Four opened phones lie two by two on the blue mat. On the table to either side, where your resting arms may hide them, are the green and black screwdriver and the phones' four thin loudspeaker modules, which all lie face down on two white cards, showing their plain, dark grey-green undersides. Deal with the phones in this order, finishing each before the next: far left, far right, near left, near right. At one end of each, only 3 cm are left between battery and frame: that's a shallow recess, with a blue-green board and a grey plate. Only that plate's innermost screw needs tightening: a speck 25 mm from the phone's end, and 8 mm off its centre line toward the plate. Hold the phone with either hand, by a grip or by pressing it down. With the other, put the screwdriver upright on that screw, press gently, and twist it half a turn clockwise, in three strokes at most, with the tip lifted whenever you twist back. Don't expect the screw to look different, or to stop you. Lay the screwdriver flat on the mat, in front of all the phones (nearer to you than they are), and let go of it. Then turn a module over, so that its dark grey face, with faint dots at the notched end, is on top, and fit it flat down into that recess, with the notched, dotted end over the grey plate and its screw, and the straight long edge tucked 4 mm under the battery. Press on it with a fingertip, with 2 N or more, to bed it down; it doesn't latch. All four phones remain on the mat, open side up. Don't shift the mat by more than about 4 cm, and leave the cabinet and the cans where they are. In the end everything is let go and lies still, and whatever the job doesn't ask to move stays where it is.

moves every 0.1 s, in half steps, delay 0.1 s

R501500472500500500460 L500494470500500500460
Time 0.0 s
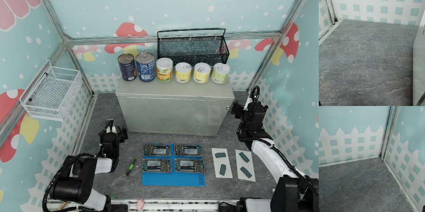C551 R604662385537528589593490465094 L431700375480530593598503520094

R501500443500500500460 L500488441500500500460
R501498425500500500464 L500482423502500499466
R500482414504500500484 L511478440493504499481
R503478412506500499492 L523492458478508501488
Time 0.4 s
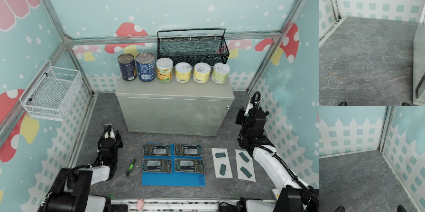C551 R604665377537530588593490465044 L430699366480530593598504520043

R504490418 L527510470470510502500
R479508434493490499500 L531520468459512504500
R451522451485478501500 L535522463454514502500
R432536457478470501500 L540516456449516502500
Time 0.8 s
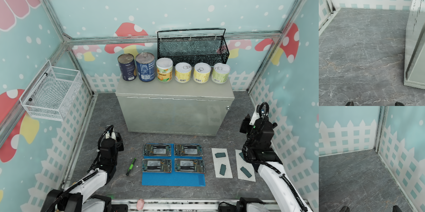C551 R604662365536528589593491465040 L434698361484541590599507514036

R422542455475464500500 L542516451446516501500
R423544453473464501500 L542524446443518503500
R424544450473464501500 L541528440440518502500
R424546450473464501500 L542526437442518501500
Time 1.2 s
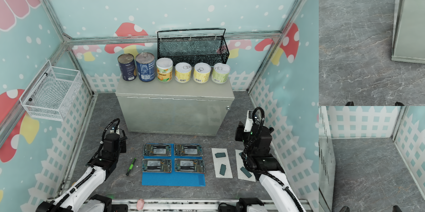C551 R593666358522537590598488481040 L440698356490560579599511504036

R423548448473462501500 L542522437442518501500
R423550448471464502500 L541524436442518501500
R425548447471464502500 L540524434440516502500
R425546447473464501500 L541520433442516501500
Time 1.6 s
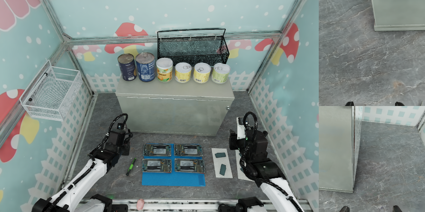C551 R581672352505548587599488501040 L447700349495578562599513492036

R426542446473464501500 L540516431442516501500
R426540446476464501500 L537518433442516501500
R428540445474466502500 L532518433442516501500
R428538445476466501500 L525528440442516501500
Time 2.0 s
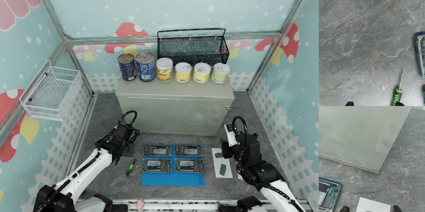C551 R569679344490559580597489521040 L453702343498592540597511480036

R428536445474466502500 L519534447443518503500
R434532449477470503500 L512540455445518502500
R443526456480474504500 L506536465451516501500
R451520463482480505500 L502530470459514499500
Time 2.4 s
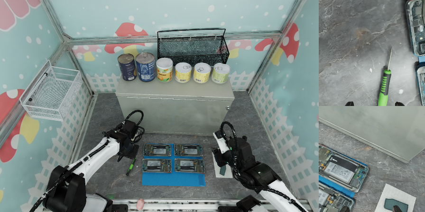C551 R558684337476567570592492539040 L456708338498599516595506471036

R469512476487488505500 L500514475470510498500
R474508480489490506500 L502504478480508497500
R475502482491490505500 L503496480487506498500
R472502481491488505500 L502494483490504498500
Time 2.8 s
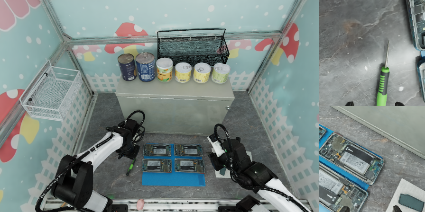C551 R554687333471572563589495546040 L456711337499600505594503466036

R475502482493490504500 L501494484490502498500
R478498484494492506500 L501494484490502498500
R478496484496492505500 L500496487493502499500
R479498486494492506500 L499498489494500501500
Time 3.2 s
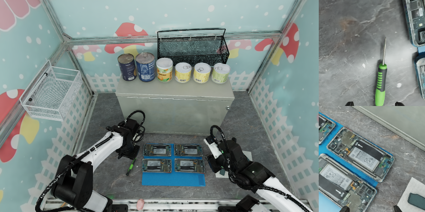C551 R550689331468574559587497550040 L457710336500600503594502465036

R479498486494492506500 L499500494
R485498490496494505500
R488494490497494504500
R490494494
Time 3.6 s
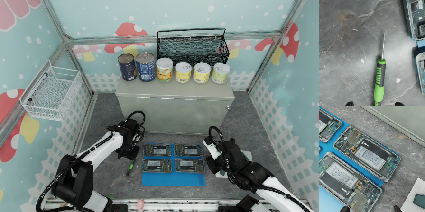C551 R549689330466575557585498552040 L457710335499600501594501465036

R492494493
R493494495
R493492495
R494494497
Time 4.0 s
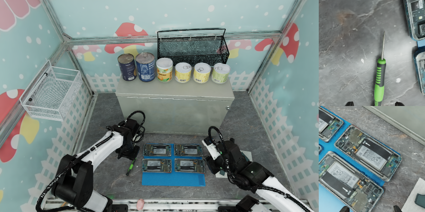C551 R548690330466575557585499553040 L457710335499600500594501465036

R495492498
R496492500
R498492501
R498494501
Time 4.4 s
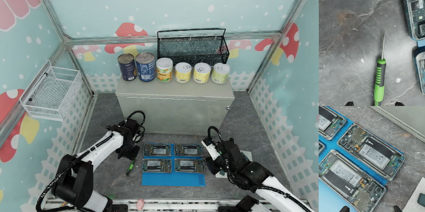C551 R548690329465575555584500554040 L457710335499600500594501465036

R501496502
R501496502
hold
hold
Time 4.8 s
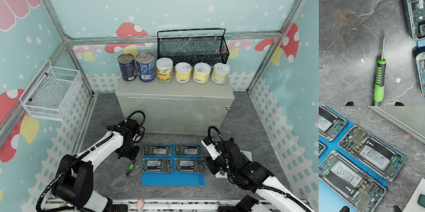C551 R547689329464575555584500554040 L457710335499600500594501465036

hold
L507522501500504500500
L515540503500508500500
L517552502499510498500
L512542496499508498500
L507538496
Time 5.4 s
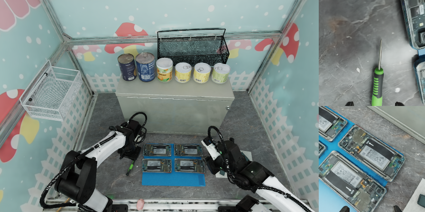C551 R547689329464575555584500554040 L458715336499600500593501464036

L508534498
L508536494
L507536492
L504526491
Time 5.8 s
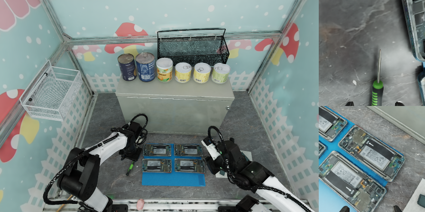C551 R547689329464575556584500554040 L459719336499600501593501463036

L504524491
L503524489
L502528487
L502530487
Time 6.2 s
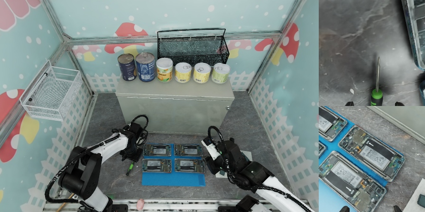C551 R547689329464575556584500554040 L459721337499600501593501463036

L502524487
L502516490
L501512488
L500510487
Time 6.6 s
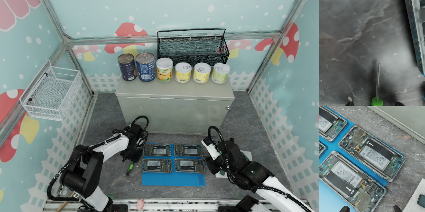C551 R547689329464575556584500554040 L459723337499600501593501463036

L501510486
L501510484
L501508488
L501506493
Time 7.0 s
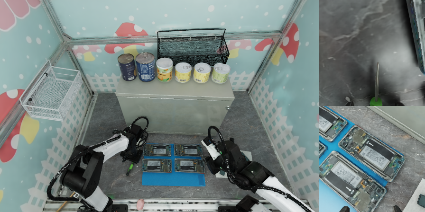C551 R547689329464575556584500554040 L459724336499600501593501463036

hold
hold
hold
hold
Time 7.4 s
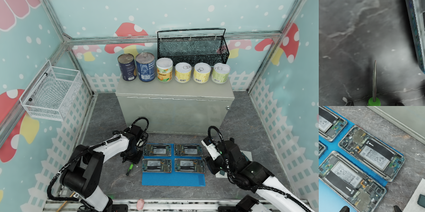C551 R547689329464575556584500554040 L459724335500600500593500462036

L497470495
L497438490
L491418480
L488404473
L488430473
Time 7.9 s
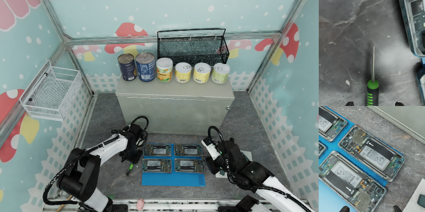C551 R547689329464575556584500554040 L459718334500600500592500461036

L491458478
L494480489
L497484499
L499484503
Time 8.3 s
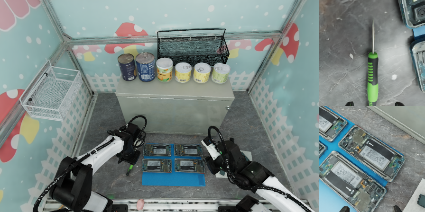C551 R547689329464575556584500554040 L458713331500600500592500461036

L500484504
L501484506
L501488506
L500492504
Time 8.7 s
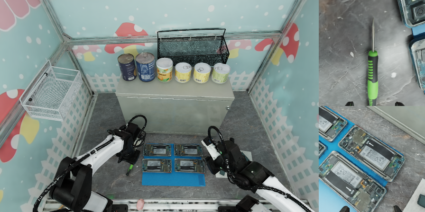C551 R547689329464575556584500554040 L458712331500600500592500461036

L498496501
hold
hold
hold
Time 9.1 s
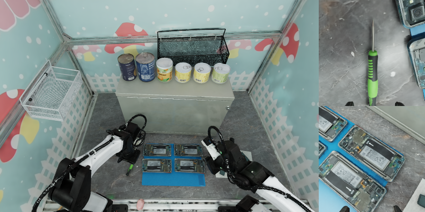C551 R547689329464575556584500554040 L458711331500600500592500461036

hold
L503520514501498502500
L506534524501496502500
L507546530
L504540525
L504538520
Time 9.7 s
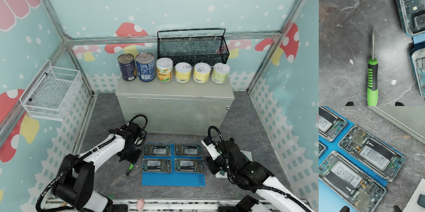C551 R547689329464575556584500554040 L458715333500600499592500462036

L501536515
L499540512
L497542504
L496536500
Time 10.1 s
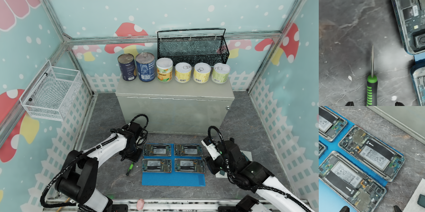C551 R547689329464575556584500554040 L460718335501600502592500462036

L495534498
L494536497
L493540495496496505500
L493540495496496505500
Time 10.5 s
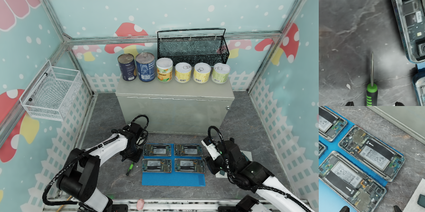C551 R547689329464575556584500554040 L460720336501600502592500462036

L493534495
L493528495
L493524495
L492522493
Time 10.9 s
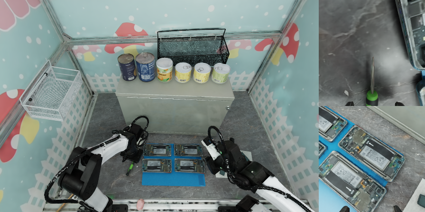C551 R547689329464575556584500554040 L460722336501600502593500463036

L491522491495500503500
L492518493
L494510497
L498504501
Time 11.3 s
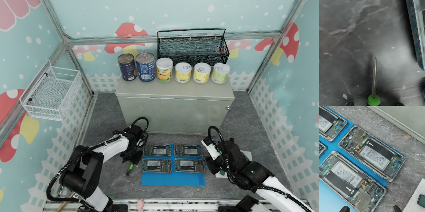C551 R547689329464575556584500554040 L459724335500600500593500463036

hold
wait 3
L497470495
L497440490
L493418479
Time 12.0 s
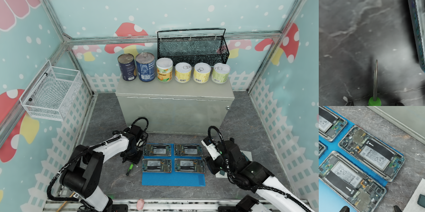C551 R547689329464575556584500554040 L459724335500600499593500463036

L491404471
L492428472
L493456479
L497478490
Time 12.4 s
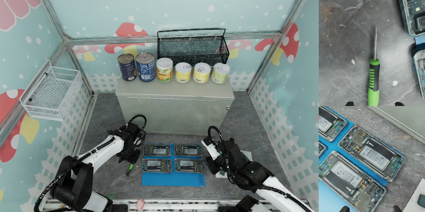C551 R547689329464575556584500554040 L458714332500600501593500463036

L501482497
L504482503
L505482504
L503482505
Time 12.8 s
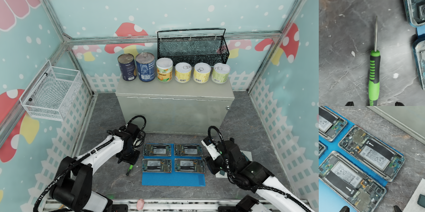C551 R547689329464575556584500554040 L457713330500600499593500463036

L502486504
L503492501
L503496501
hold
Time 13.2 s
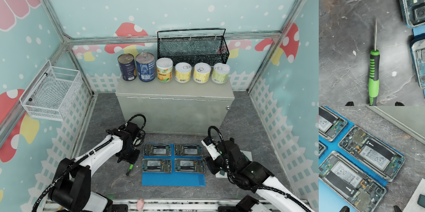C551 R547689329464575556584500554040 L457711331500600500593500463036

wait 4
L503520514
L506534524
L509546529
L507540526
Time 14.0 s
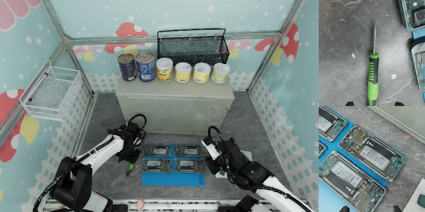C551 R547689329464575556584500554040 L458713332500600500593500463036

L504536520
L502534517
L501538511
L498540505
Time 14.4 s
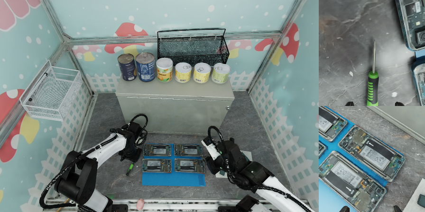C551 R547689329464575556584500554040 L459717335500600501593500463036

L497536499
L495536496
L494536494
L492540493
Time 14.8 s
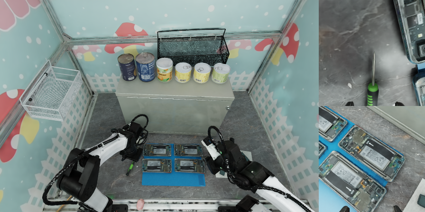C551 R547689329464575556584500554040 L460719336501600502593500463036

L492540493
L494534492
L494528492
L493524490
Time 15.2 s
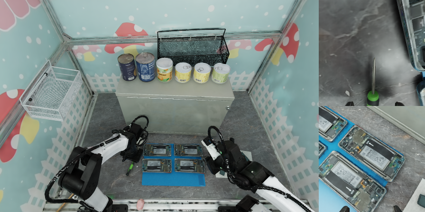C551 R547689329464575556584500554040 L460722337501600502593500463036

L492522489
L492522489495500503500
L492522489495500503500
L493518490
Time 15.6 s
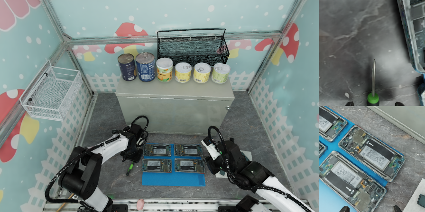C551 R547689329464575556584500554040 L460723336501600502593500463036

L495512496
L497504499
hold
hold
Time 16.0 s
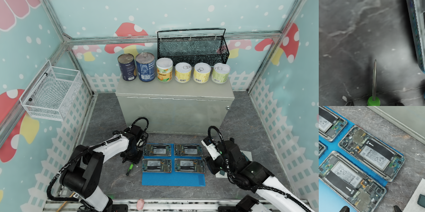C551 R547689329464575556584500554040 L459724335500600500593500463036

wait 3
L497470495
L497438490
L493418479
L491404471
L492430472
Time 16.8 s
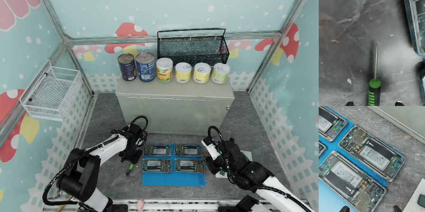C551 R547689329464575556584500554040 L458718334500600500593500463036

L495458478
L499480489
L501484497
L504484503
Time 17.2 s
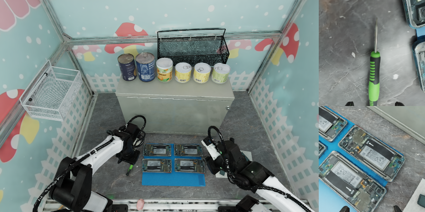C551 R547689329464575556584500554040 L457713331500600500593500463036

L505484504
L505484504
L505488504
L504492503
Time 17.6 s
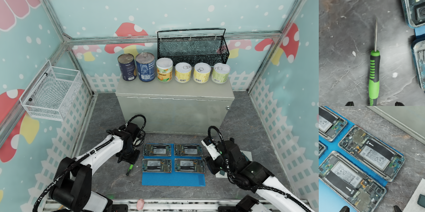C551 R547689329464575556584500554040 L457712331500600500593500463036

L503496501
hold
hold
hold
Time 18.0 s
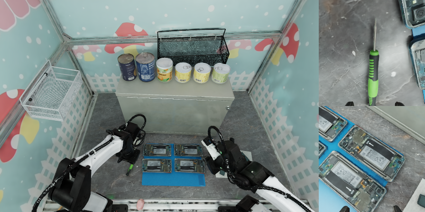C551 R547689329464575556584500554040 L457711331500600500593500463036

hold
L503518514
L506534524
L509546529
L507540526
L504538520
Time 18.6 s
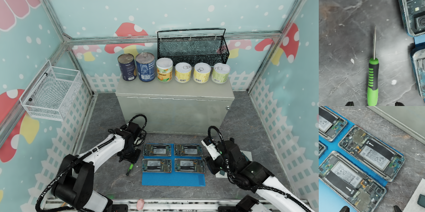C551 R547689329464575556584500554040 L458715333500600500593500464036

L501536515
L501540511
L498542505
L496538500
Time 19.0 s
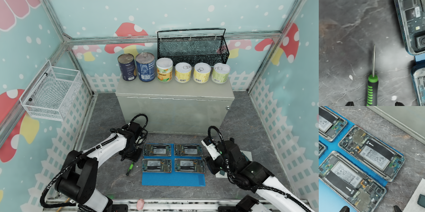C551 R547689329464575556584500554040 L459717336501600502593500464036

L496536497
L495538496
L494540492495502503500
L492542493495502503500
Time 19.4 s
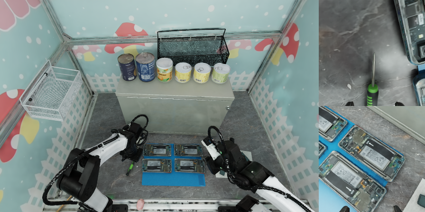C551 R547689329464575556584500554040 L460720336501600502593500464036

L492534493
L493528495
L494524492
L494524492495502503500
